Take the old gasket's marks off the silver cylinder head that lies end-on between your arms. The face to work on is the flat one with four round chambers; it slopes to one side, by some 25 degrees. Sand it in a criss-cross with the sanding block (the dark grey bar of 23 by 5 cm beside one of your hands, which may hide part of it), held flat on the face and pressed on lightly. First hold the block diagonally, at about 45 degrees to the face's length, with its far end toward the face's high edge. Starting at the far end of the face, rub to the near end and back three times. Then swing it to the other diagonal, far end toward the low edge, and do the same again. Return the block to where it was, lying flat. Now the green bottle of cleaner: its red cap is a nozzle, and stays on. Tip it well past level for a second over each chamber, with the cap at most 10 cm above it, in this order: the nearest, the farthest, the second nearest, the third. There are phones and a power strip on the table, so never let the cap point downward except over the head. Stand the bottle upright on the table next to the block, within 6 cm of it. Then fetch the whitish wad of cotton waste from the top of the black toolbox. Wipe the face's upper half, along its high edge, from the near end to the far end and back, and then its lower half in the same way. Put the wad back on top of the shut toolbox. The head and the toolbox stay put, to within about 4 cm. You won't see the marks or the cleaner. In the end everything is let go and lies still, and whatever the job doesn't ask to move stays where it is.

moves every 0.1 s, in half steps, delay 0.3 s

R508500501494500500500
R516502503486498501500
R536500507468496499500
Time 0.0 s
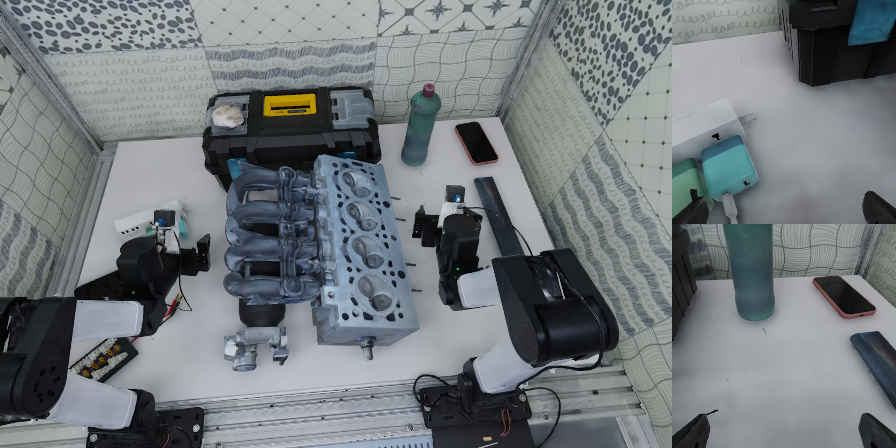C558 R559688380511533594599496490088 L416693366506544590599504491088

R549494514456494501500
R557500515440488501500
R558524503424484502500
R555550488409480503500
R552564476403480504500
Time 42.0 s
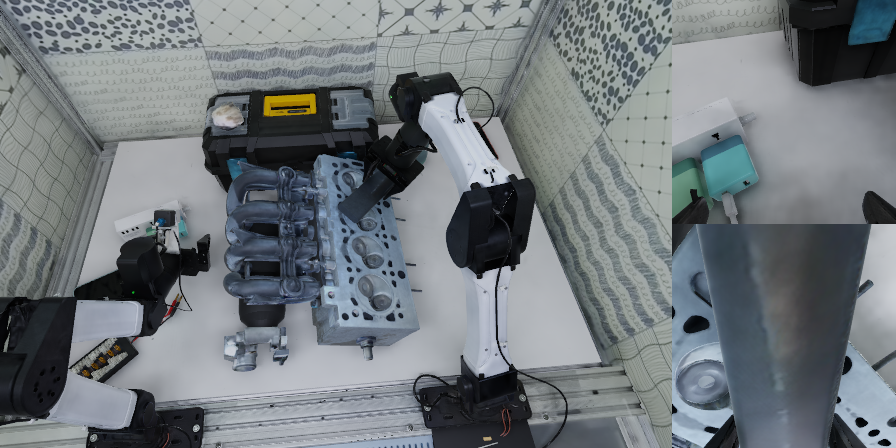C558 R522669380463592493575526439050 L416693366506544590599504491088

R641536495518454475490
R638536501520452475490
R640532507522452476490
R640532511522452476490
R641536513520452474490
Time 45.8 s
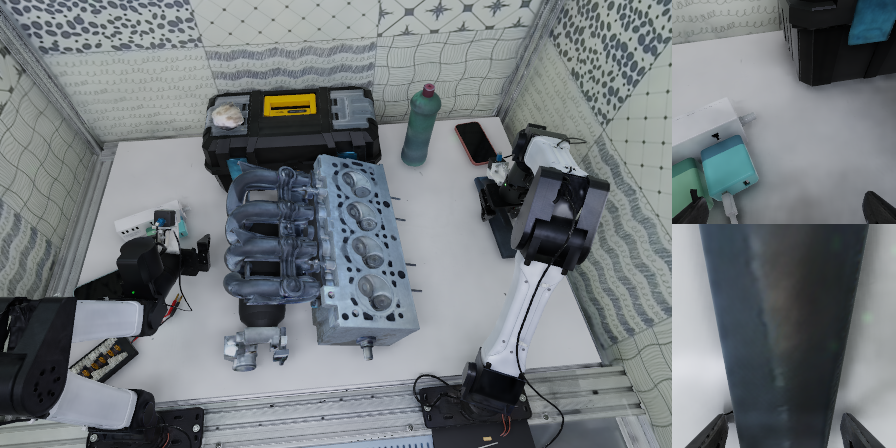C558 R597707384501600502600498509067 L416693366506544590599504491088

R417382586601500512507
R398396600603500512500
R379412615603498514505
R376412621605500514500
R382404623607502514500
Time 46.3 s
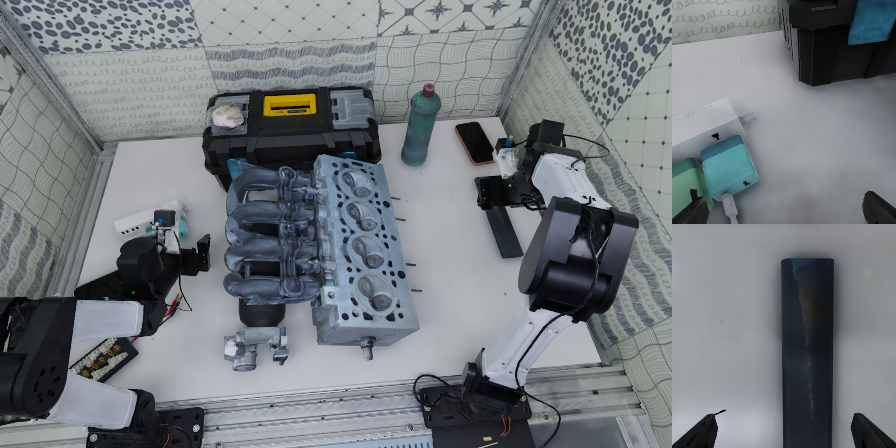C558 R589688386500591542600496507079 L416693366506544590599504491088

R386388621609506515500
R401378613605508514500
R414380602601508514500
R442406578579510514505
R464432553559510513505
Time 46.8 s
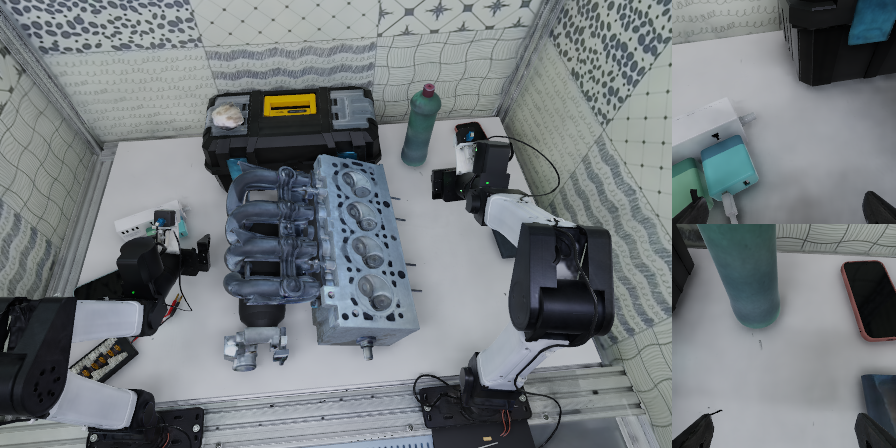C558 R563681401493558581599498511083 L416693366506544590599504491088

R483442533541508509500
R494454520529506508500
R497470512520504506500
R495486508514502505500
R494492506510502505500
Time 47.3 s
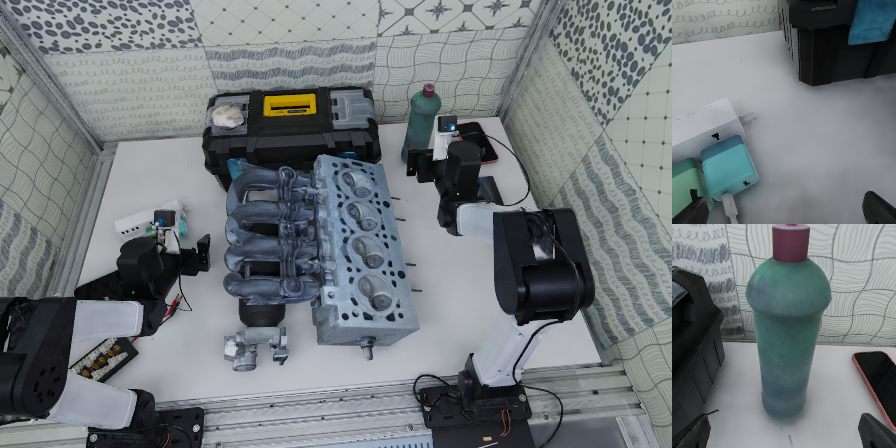C558 R553669413493525597600498508087 L416693366506544590599504491088

R494496506508502505500
R494500504506502504500
R494498502
hold
hold
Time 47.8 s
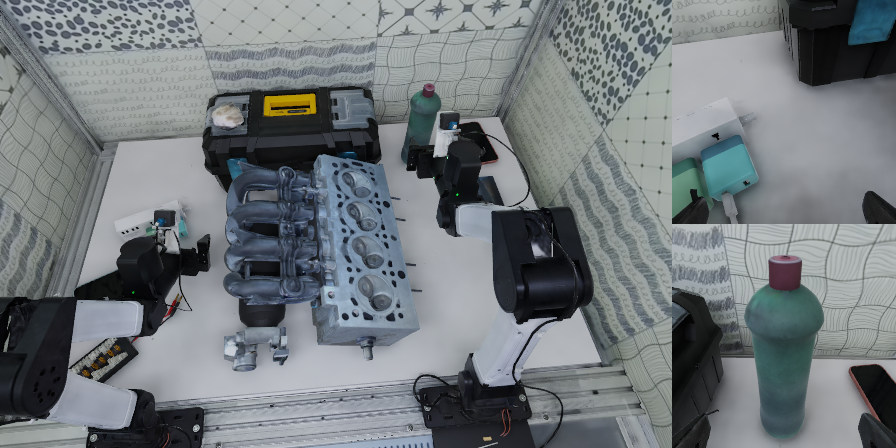C558 R553667414494519598600499506087 L416693366506544590599504491088

hold
hold
hold
hold
R499506510
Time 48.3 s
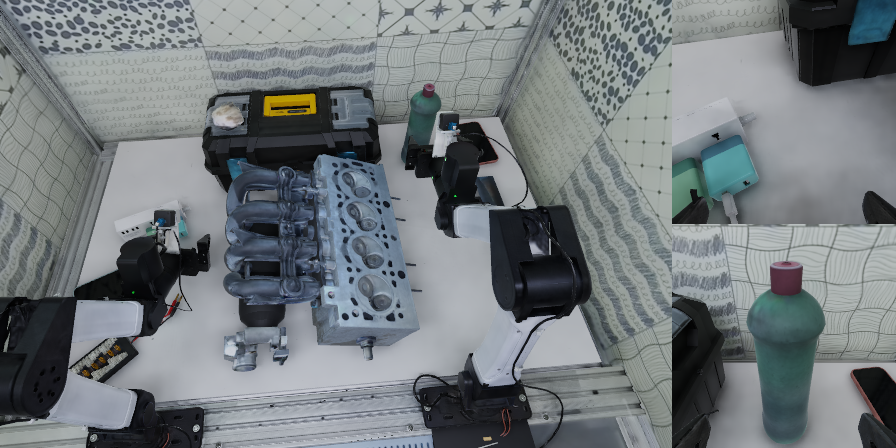C558 R553666414494517598600500506087 L416693366506544590599504491088

R498508522
R498512550
R496504576
R495498592
R495504594
R497508584
R498512574
R500508554
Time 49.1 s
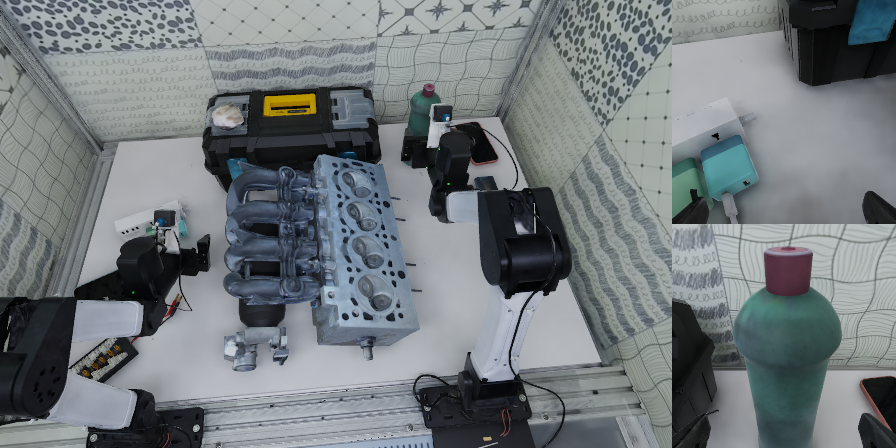C558 R552670426494517598600500506087 L416693366506544590599504491088

R501504540
R502502522
R503500514
R503500508
R503498508
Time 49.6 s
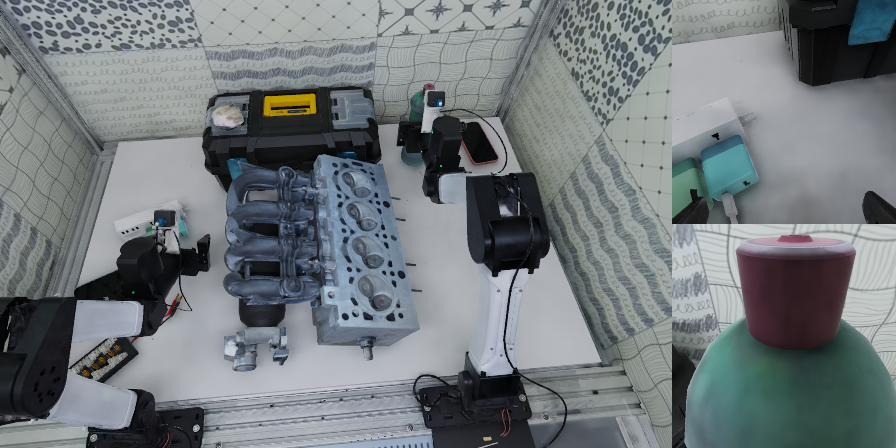C558 R551672437494516598600500506087 L416693366506544590599504491088

R503498508
R503496508
R504498506
hold
hold
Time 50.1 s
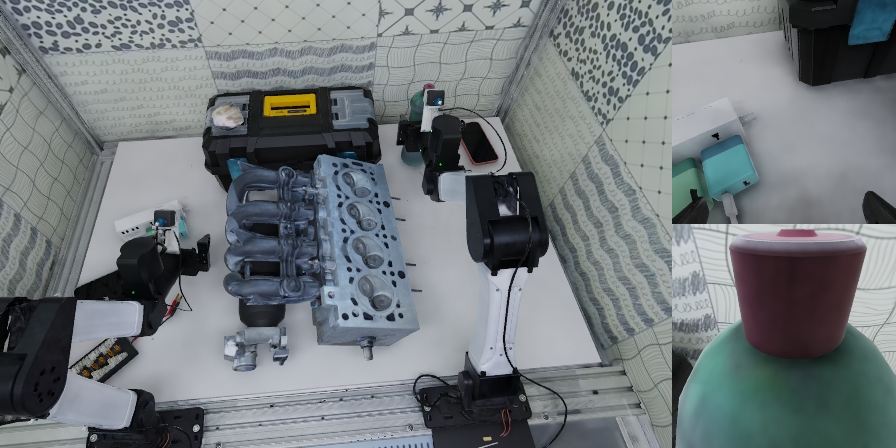C558 R551672438495517598600500505087 L416693366506544590599504491088

hold
hold
hold
R500496500
hold
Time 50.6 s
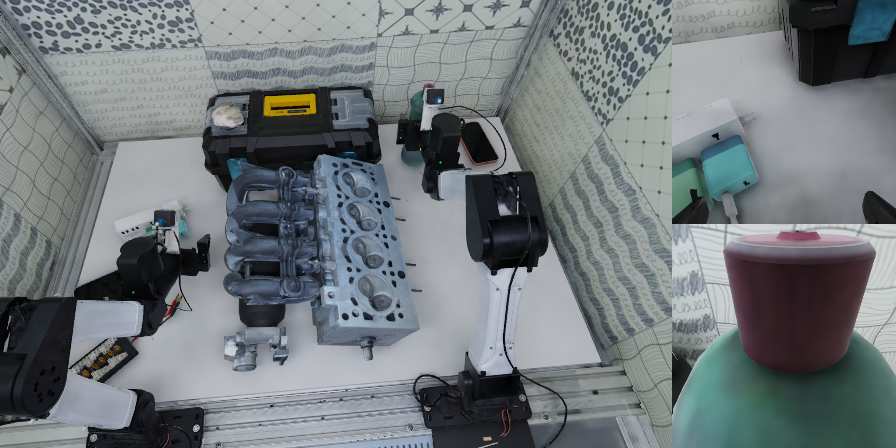C558 R551673439495518598600500505087 L416693366506544590599504491088

R500496500500498500460
R500496500500498500460
R500498500500498500460
R500498500500500500460
R500496500500500500460
R501482490
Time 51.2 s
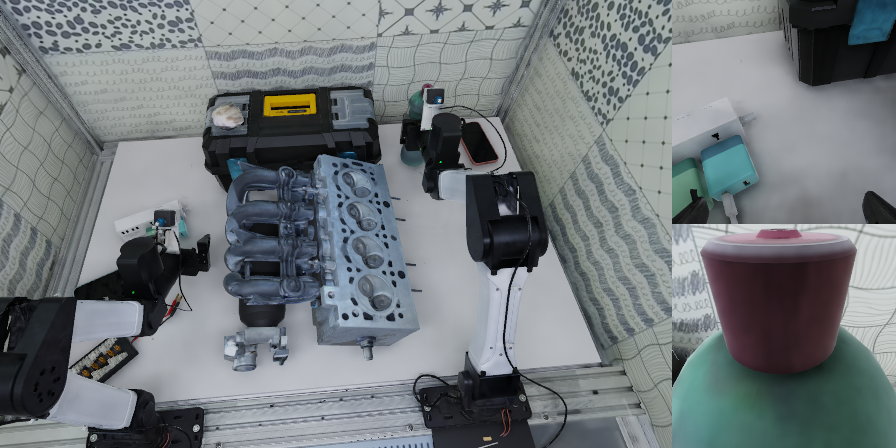C558 R551673439494518598600501506070 L416693366506544590599504491088

R500468478
R500440446500500498490
R503414414500500494490
R505408382501496486490
R508404370508494477490
R511418362510492469490
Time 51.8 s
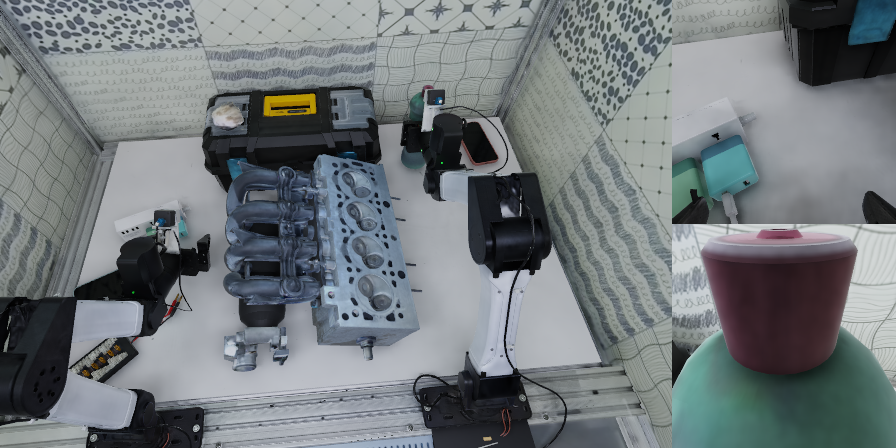C558 R551672435494522597600500506070 L416693366506544590599504491088

R509438360511490463490
R509454360509490461490
R511460362509490459490
R507460362507490456490
R503460362508490454490
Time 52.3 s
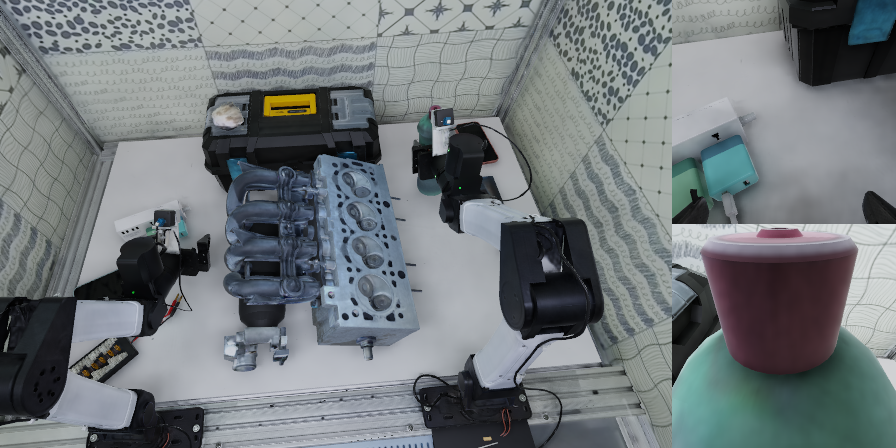C558 R553665408493528596598486511070 L416693366506544590599504491088

R497464361504490452490
R491474361500492448490
R485484360496494446490
R483496360491498441490
R481506362487502439490
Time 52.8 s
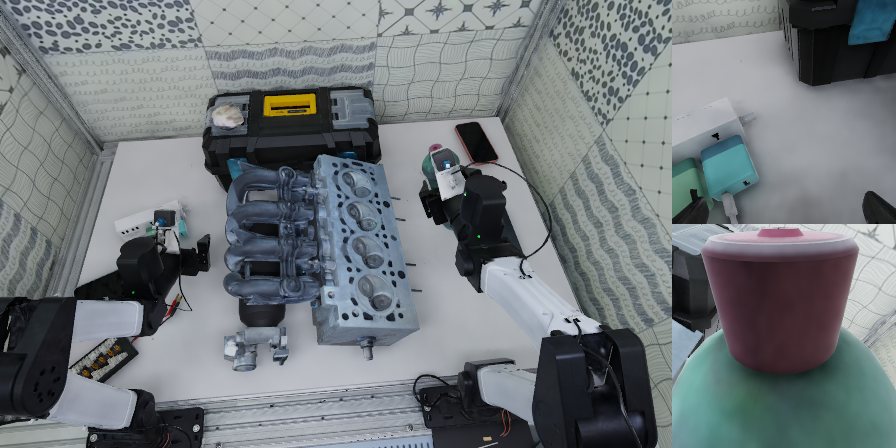C558 R553660380493531595591462519070 L416693366506544590599504491088

R485512364483508434490
R491514365483514432490
R500502370485520431490
R513474381494522425490
R526462394502522418490
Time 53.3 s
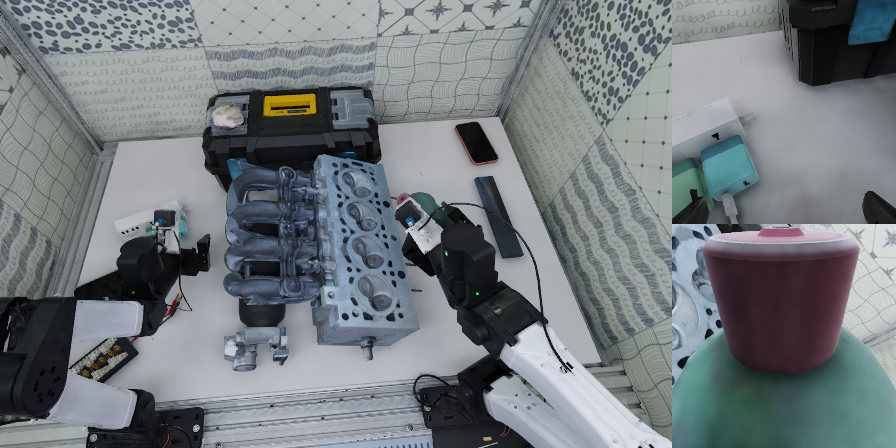C558 R540658351490537592570437533070 L416693366506544590599504491088

R551454434510510404490
R570444471514492395490
R576428506515474391490
R554418524511458389490
R525426534505446382490
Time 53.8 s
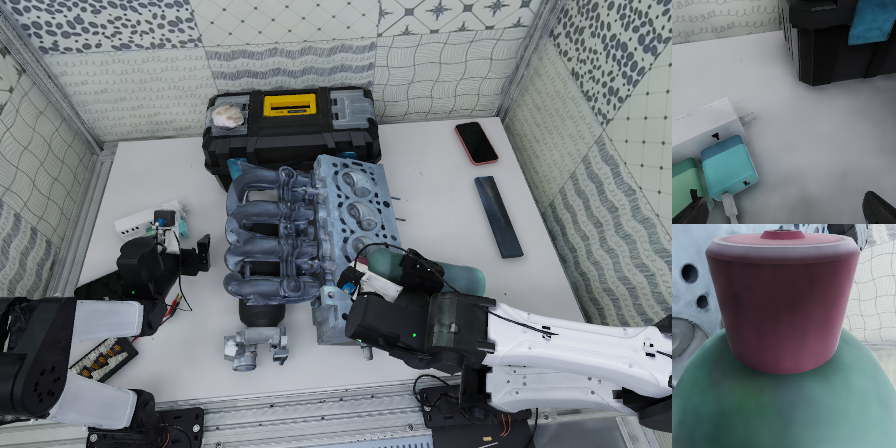C558 R529658329504552585529418549070 L416693366506544590599504491088

R505432537502440376490
R483442537500436378490
R467448536499436380490
R470462528502448400490
R476468520502460420490
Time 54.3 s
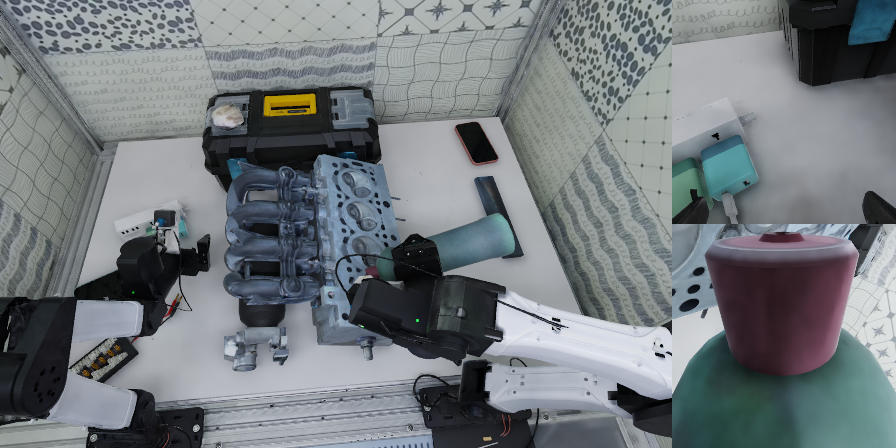C558 R533649332511549586463421550070 L416693366506544590599504491088

R493472513506476448490
R503472510508488469490
R511476507511496483490
R513476507511500489490
R513476507513502493490
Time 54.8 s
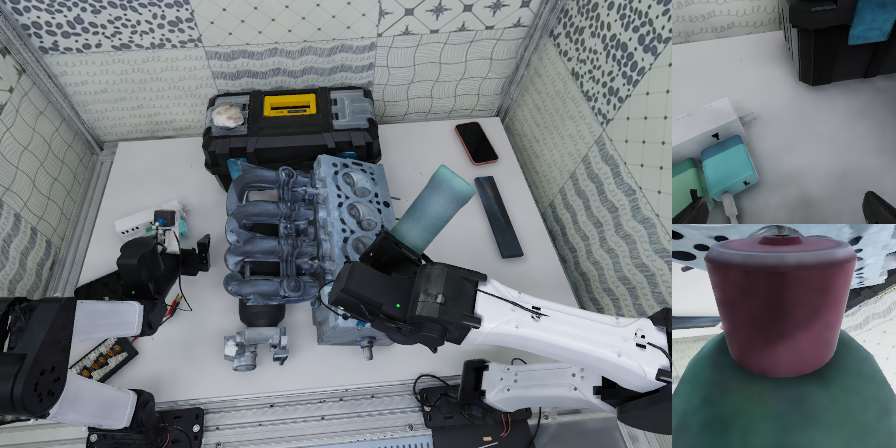C558 R526646336509549587419454535070 L416693366506544590599504491088

R516476505512502495490
R514478505512504497490
R514480505510504499490
R510484503508504499490
R508490503
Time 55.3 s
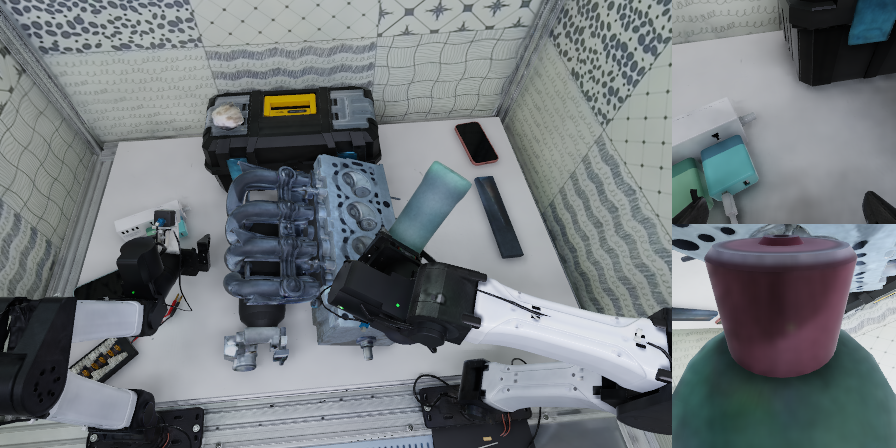C558 R526646336509548587415458532070 L416693366506544590599504491088

R504494500
hold
hold
hold
hold
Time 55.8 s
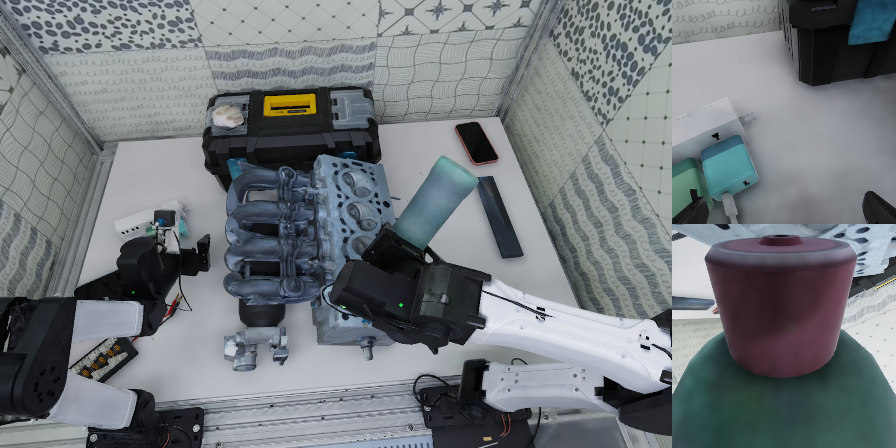C558 R527643337511544589416457532070 L416693366506544590599504491088

hold
hold
hold
hold
hold
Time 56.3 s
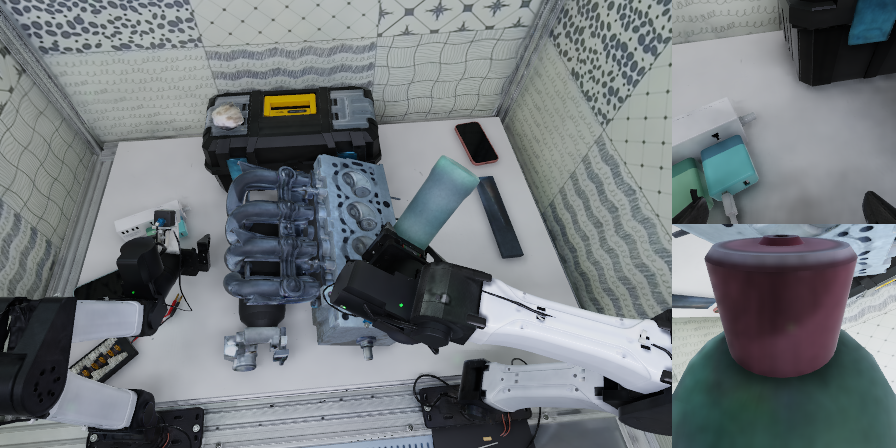C558 R528643336512544589415457532070 L416693366506544590599504491088

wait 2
R508504499501506512490
R516504497504512524490
R533510491508528553490
R549520484512542577490
R554536478515552593490
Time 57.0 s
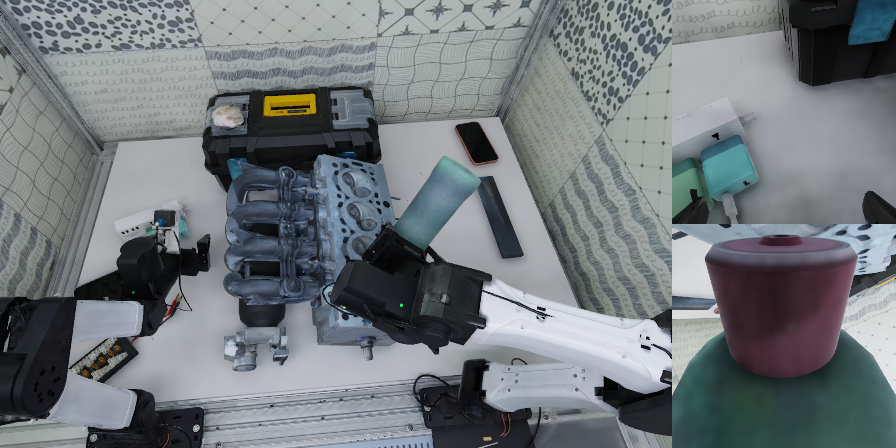C558 R528643336511543589417455533070 L416693366506544590599504491088

R550546476516558602490
R536552477520562608490
R524554476521564612490
R508552497522568608490
R497548518522570602490
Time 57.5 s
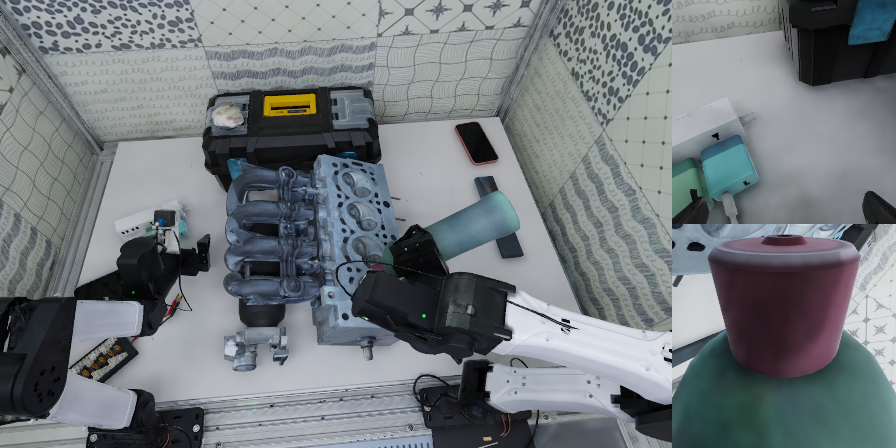C558 R536646333513543589460420544070 L416693366506544590599504491088

R489536563518562572490
R484524597514552545490
R478514621510542527490
R464508630507530515490
R451500635505524512490
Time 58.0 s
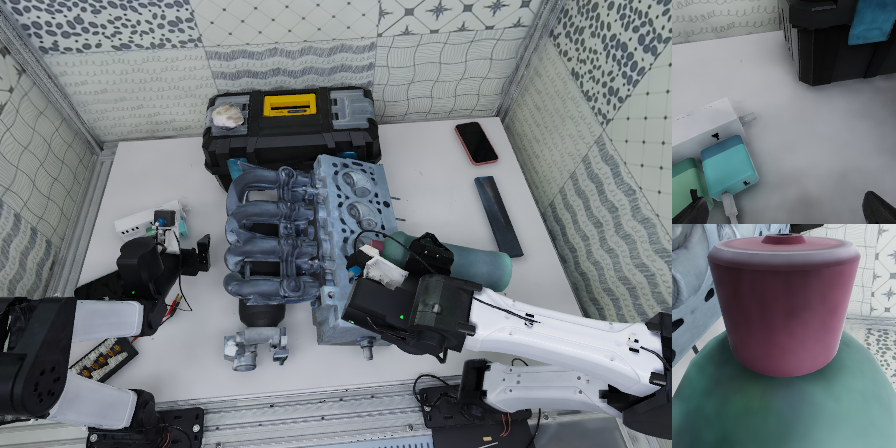C558 R537654336526543587527411536070 L416693366506544590599504491088

R451496637503522510490
R464488630491506489490
R478480621477492466490
R493470594457470440490
R496462576444456421490
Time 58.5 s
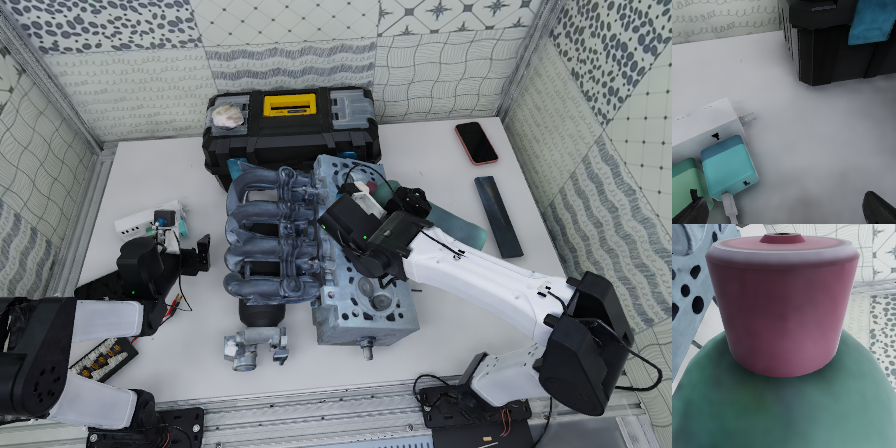C558 R534655362546541578539411524070 L416693366506544590599504491088

R489464565435444411490
R481470565427438402490
R468482570424438400490
R460492571424438398490
R461504557435448415490
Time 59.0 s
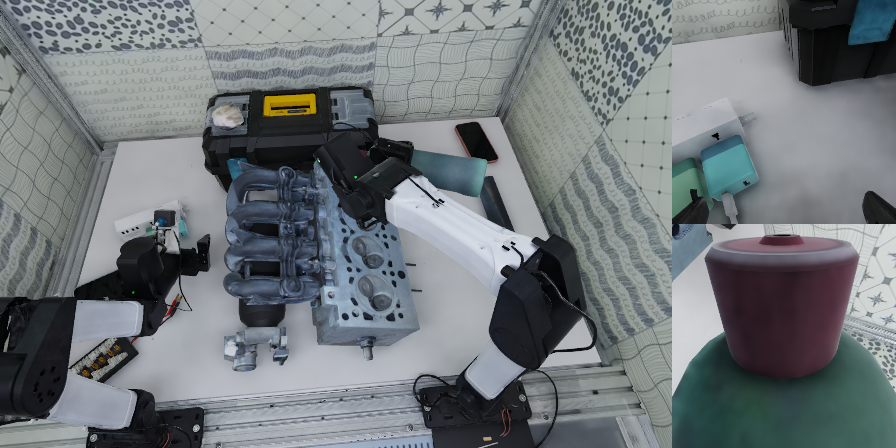C558 R533645381551541576500412547070 L416693366506544590599504491088

R471510542445458431490
R482512521461472457490
R491512511476482476490
R496512504485488489490
R496514504490492495490
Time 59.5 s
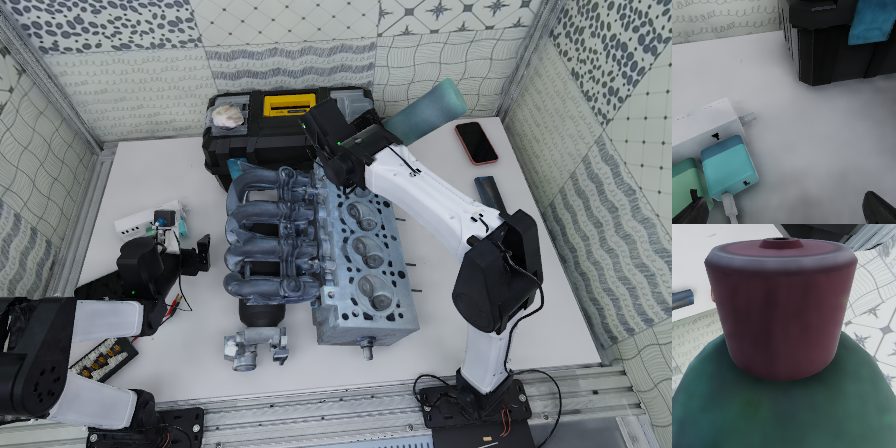C558 R526642393551541575446447566070 L416693366506544590599504491088

R496514504492494497490
R496514504494494500490
R496512504494496500490
R496510504
R496508504
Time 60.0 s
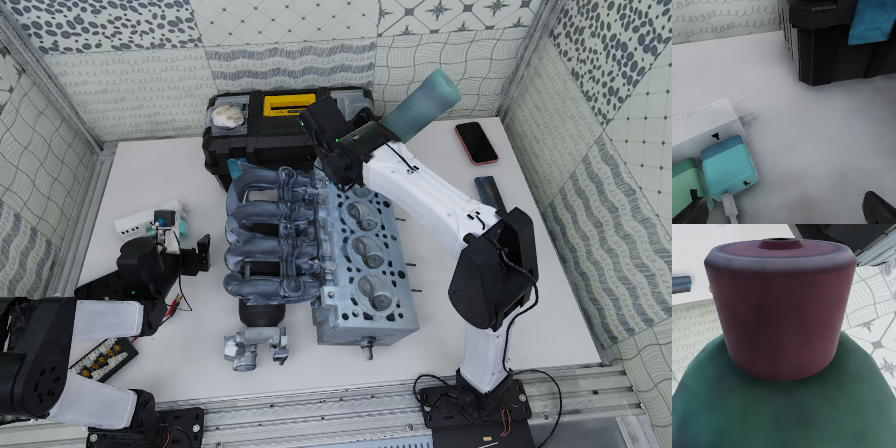C558 R526642393551542575439456566070 L416693366506544590599504491088

R498506502
R505506492507506513490
R514504481516512523490
R525512458534528551490
R537504437552540574490
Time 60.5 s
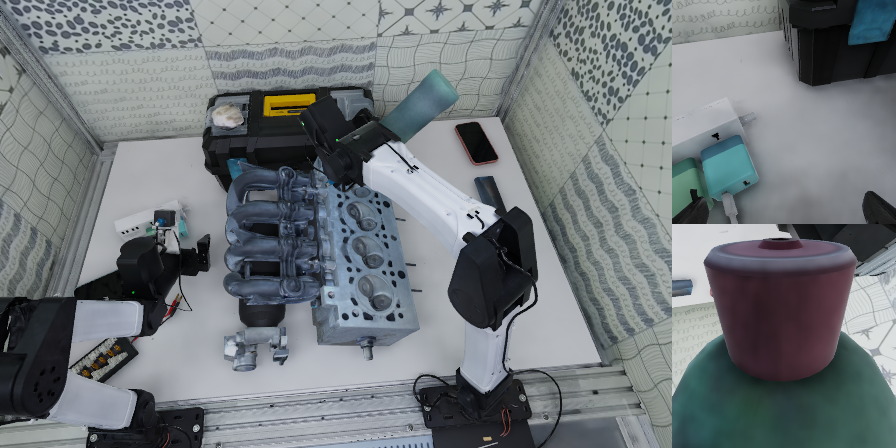C558 R526643393550544575438458566070 L416693366506544590599504491088

R534492426569552596490
R526490426580558607490
R505502432583562613490
R491520435581562613490
R490520419572552602490
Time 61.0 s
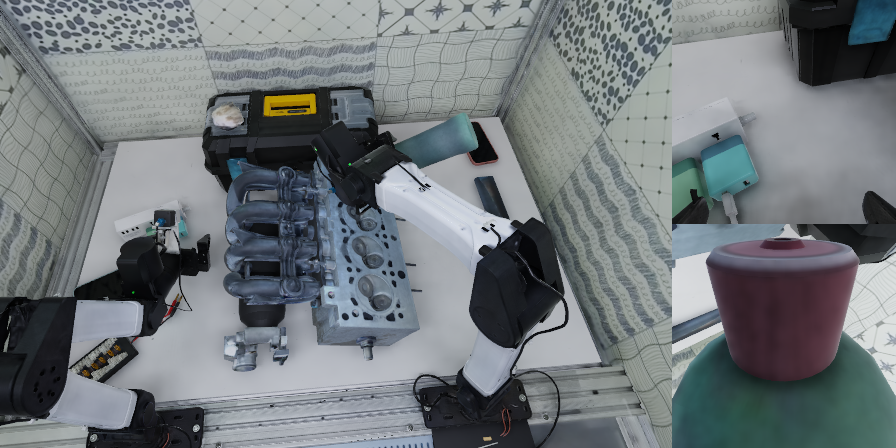C558 R532651384551546573467433566070 L416693366506544590599504491088

R496512397565540589490
R512490375547520564490
R524472368535504543490
R539458387514484503490
R550456406499470468490
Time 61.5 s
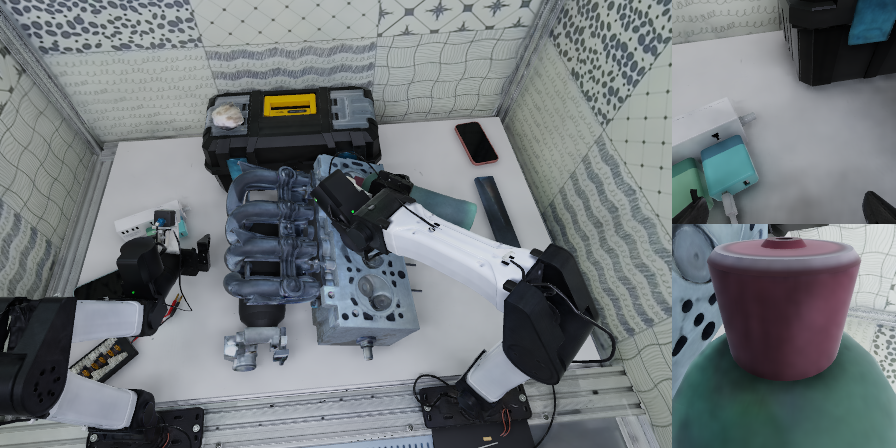C558 R530659367544547576527412539070 L416693366506544590599504491088

R544450453483460430490
R535448487473450404490
R517448513467444387490
R500442524463440383490
R480440530465438385490
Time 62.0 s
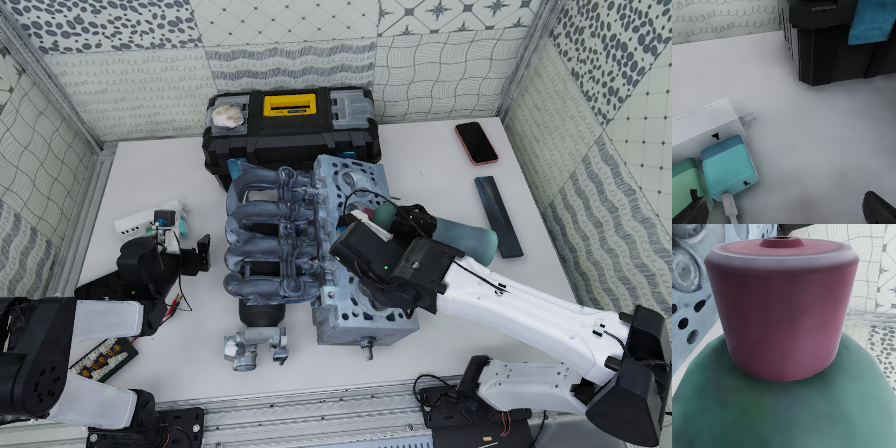C558 R534653349531545584519411541070 L416693366506544590599504491088

R465452531463436385490
R468470526468448403490
R472478520474458424490
R483480511486474453490
R494482504494486475490
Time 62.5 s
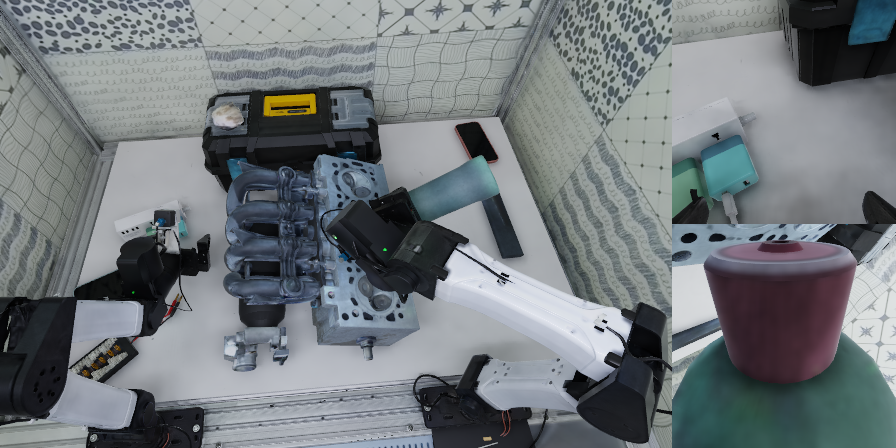C558 R531645353530545584446435553070 L416693366506544590599504491088

R498484500499494490490
R498484500
R498484500
R500486500
R502488500
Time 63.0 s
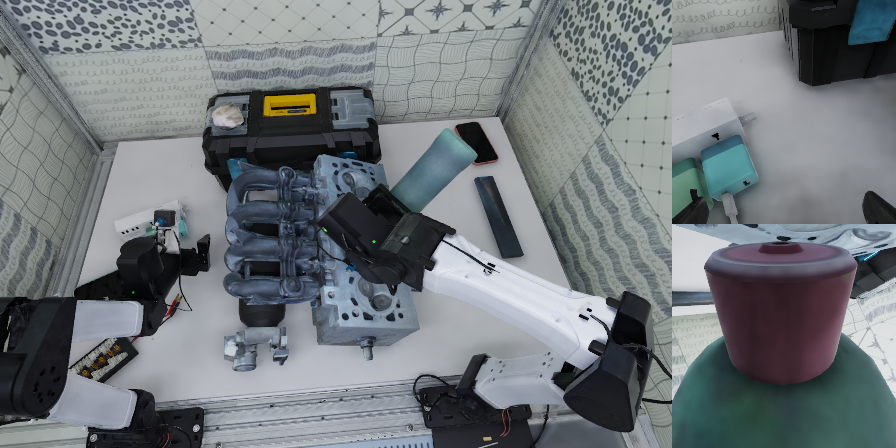C558 R528645355530545584424457550070 L416693366506544590599504491088

R504494498
R502496498
R504496498
R502496500
R502496500
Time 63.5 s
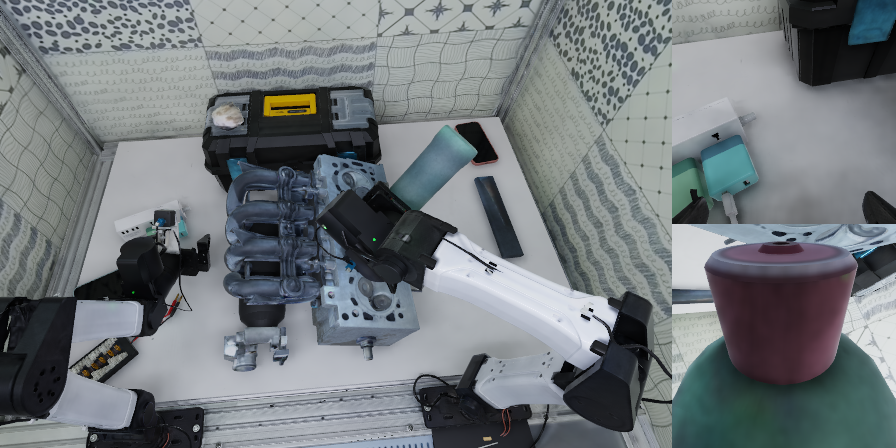C558 R528643355529545584424457549070 L416693366506544590599504491088

R502496500
R502496500
R502496500
R502496500
R502496500
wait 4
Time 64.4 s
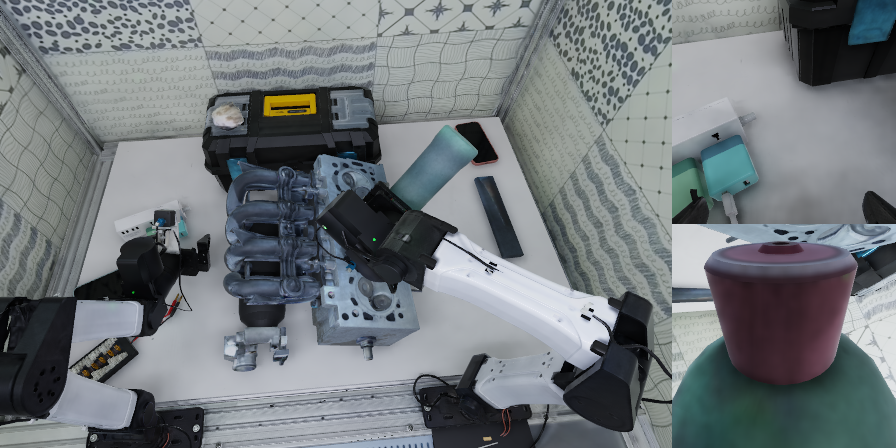C558 R528643355530545584424458549070 L416693366506544590599504491088

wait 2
R506500498505506510490
R514500495510512521490
R527508488520526548490
R537522483529540568490
R538540479533550585490
R532548480537558595490
R519556483540560603490
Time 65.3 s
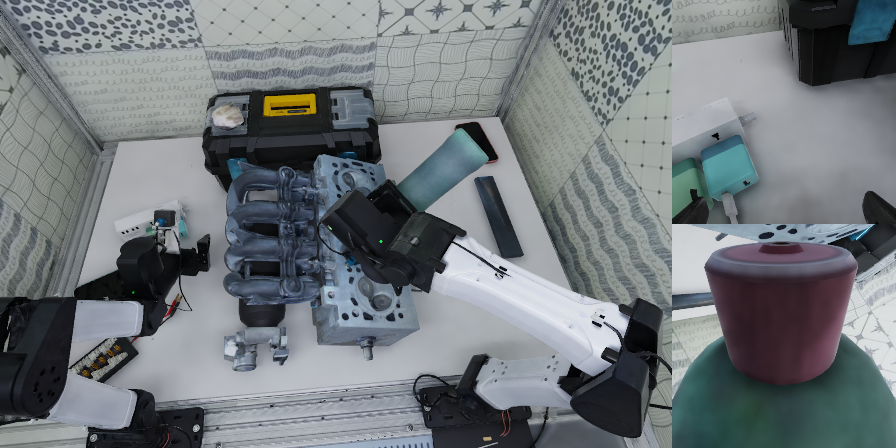C558 R530642354529543585434445551070 L416693366506544590599504491088

R509560485542562606490
R497564488542564608490
R483562491544564608490
R491540513518536552490
R505516535492508495490
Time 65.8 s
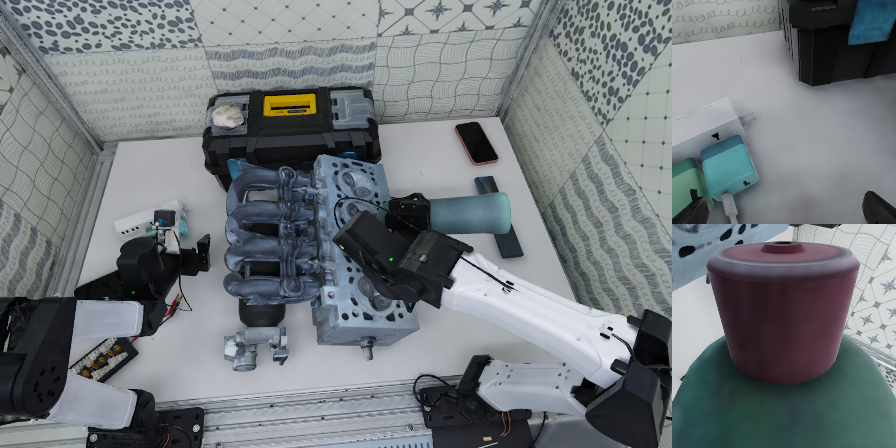C558 R536648350534542584494411546070 L416693366506544590599504491088

R510488551472482448490
R501470564458464422490
R478470571447450408490
R468478574440444399490
R456490575438442395490
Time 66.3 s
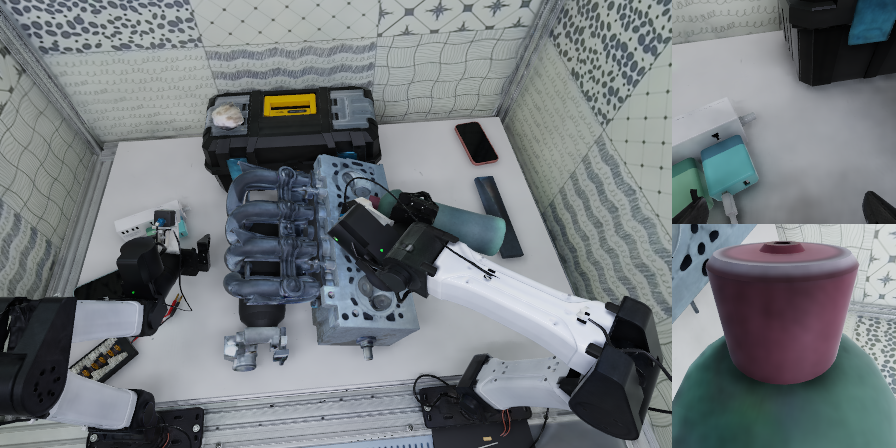C558 R537649355541541582515409538070 L416693366506544590599504491088

R448498576436442395490
R451508562447450414490
R458514547455460432490
R474518526469472459490
R483518515478482476490
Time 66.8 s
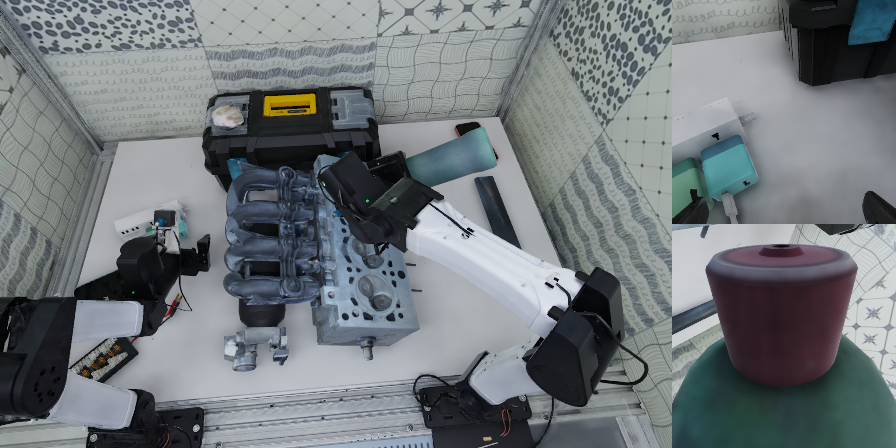C558 R531641369543541580453434559070 L416693366506544590599504491088

R489522509485488489490
R489522507488492495490
R489524507490494497490
R489524507492494499490
R489520507492496501490
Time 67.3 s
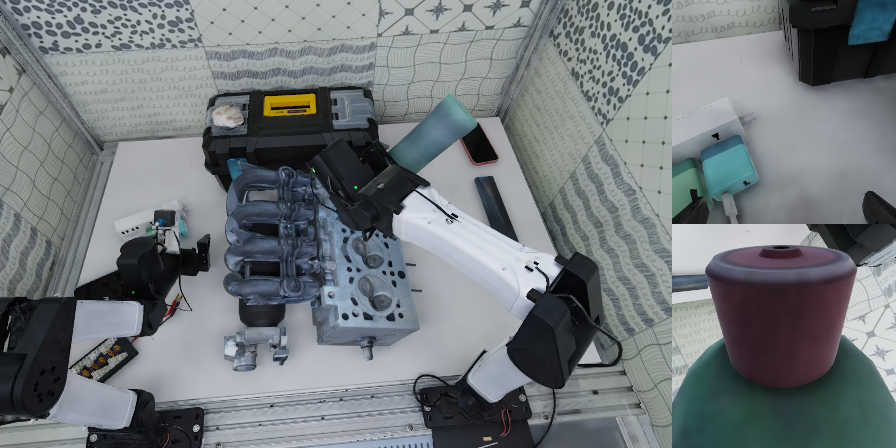C558 R528640373543541580433454559070 L416693366506544590599504491088

R492516505494496502490
R496510502
hold
hold
hold
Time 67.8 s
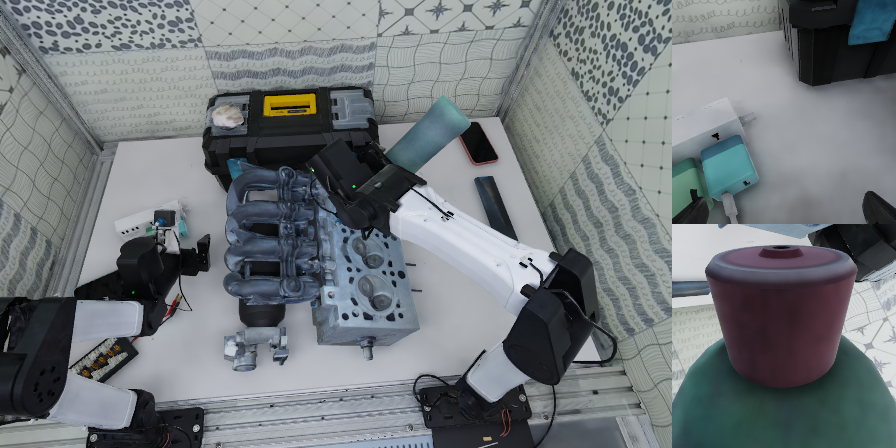C558 R527643374541544580431458559070 L416693366506544590599504491088

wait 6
R509500493507508511490
R513502487512514521490
R526508472526528548490
R537512459539540569490
R536518449549550588490
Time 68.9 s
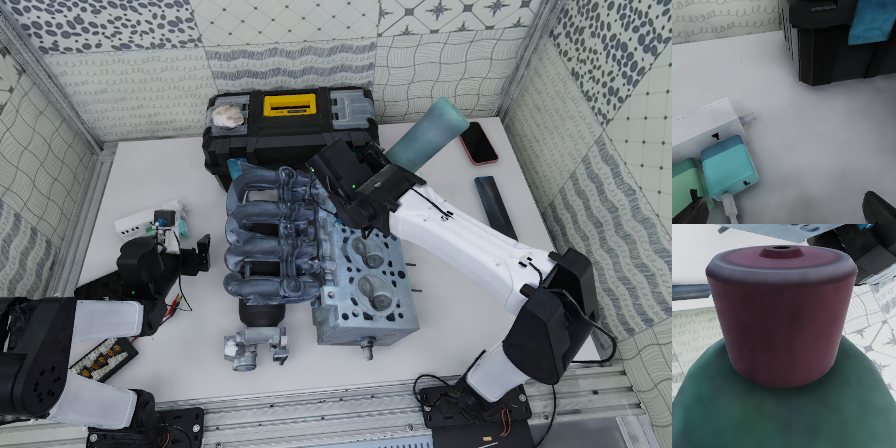C558 R527644374541545580432456559070 L416693366506544590599504491088

R528522450556556599490
R512530455560560605490
R499538458560560605490
R499536468560560605490
R504534478560558605490
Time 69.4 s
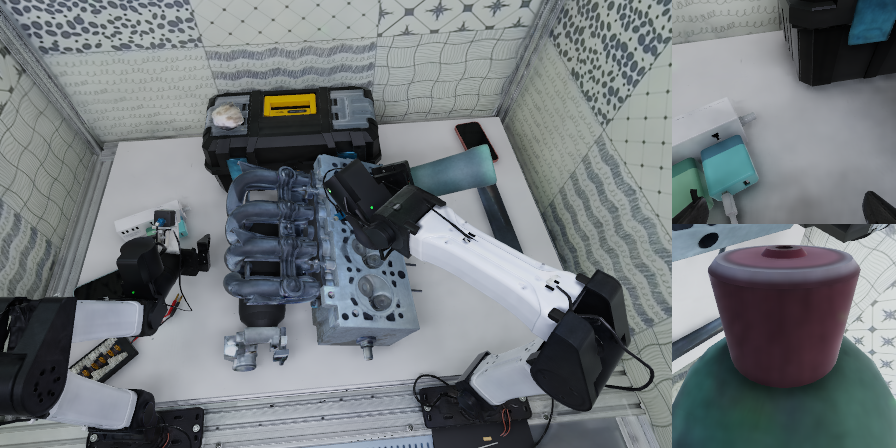C558 R534648366541545579474423558070 L416693366506544590599504491088

R534522503558546601490
R556514524559534597490
R576502548555522591490
R573488568555512589490
R554482582556498585490
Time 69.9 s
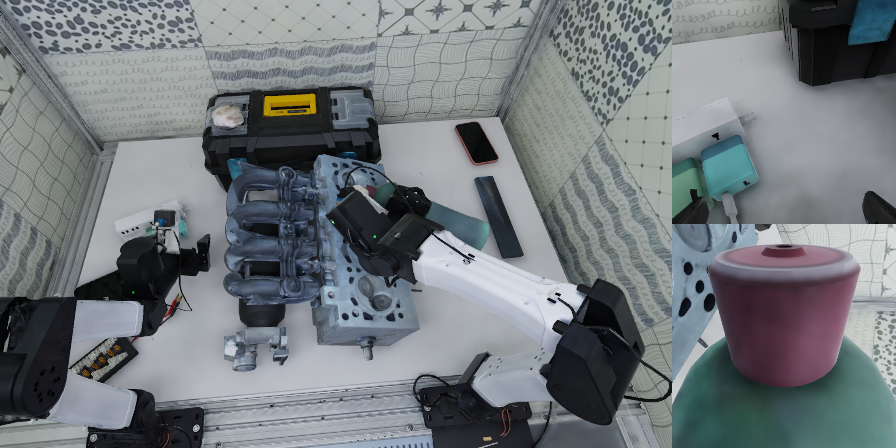C558 R537657361540544580539413529070 L416693366506544590599504491088

R541478588558490581490
R533470591558484579490
R529458593562482577490
R525454592562482575490
R521460588558482573490
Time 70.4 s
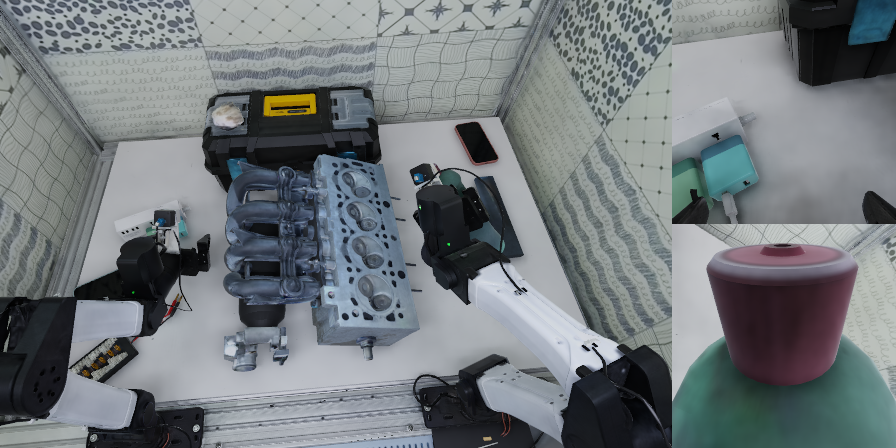C558 R560662370536539585578437496070 L416693366506544590599504491088

R518474580553482564490
R516480572549482560490
R513494561542484549490
R512506551535486541490
R505508541532486531490
